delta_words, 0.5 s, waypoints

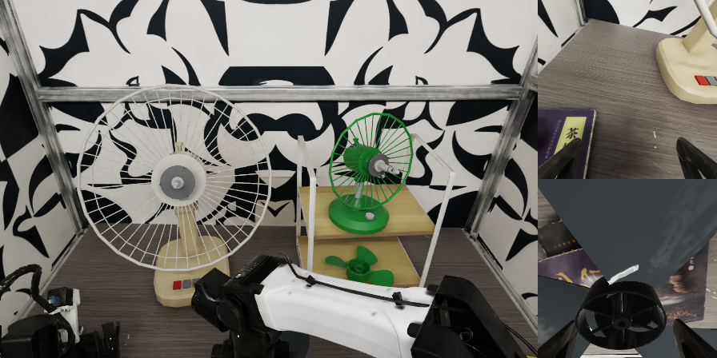R -21 593 310, 0 100 2, 100 0 -4, 90. L -342 605 424, -6 48 87, 98 -11 13, 90. Camera 671, 0 52 85, 100 0 0

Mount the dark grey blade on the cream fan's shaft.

R left 2 up 3 away 5 tipaway 1 ccw 1 L right 0
